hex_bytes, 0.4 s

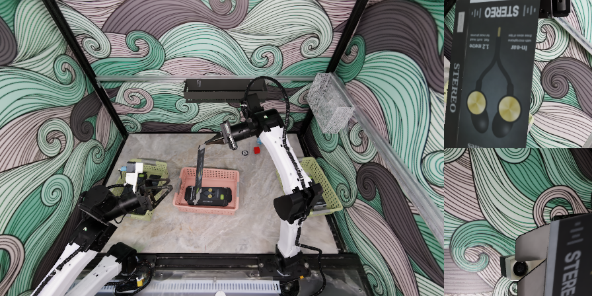R -49 484 441, -94 32 -12, 32 68 -66, 1. L -181 544 309, 88 -2 47, 34 -67 -66, 93. Camera 883, 0 76 65, 100 1 0

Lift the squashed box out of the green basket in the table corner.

8027FD7FD8007F6800FFF8018118017EA7FE800011
